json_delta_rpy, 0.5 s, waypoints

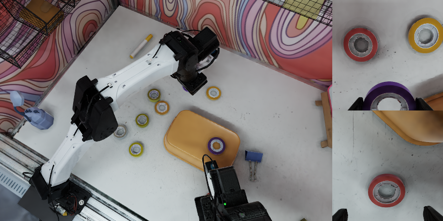R 193 -139 53, 9 7 -99, 65 -76 1, 81. L 496 92 82, 23 -10 -97, -38 -93 0, 53. Camera 142 -12 742, 32 18 -93, 47 -88 -1

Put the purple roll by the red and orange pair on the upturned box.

{"right": {"position": {"x": 0.3, "y": 0.2, "z": 0.0}, "grip": 0.89}, "left": {"position": {"x": -102.6, "y": -50.3, "z": 77.4}, "rotation": {"roll": -0.4, "pitch": -0.4, "yaw": 3.9}, "grip": 0.46}}
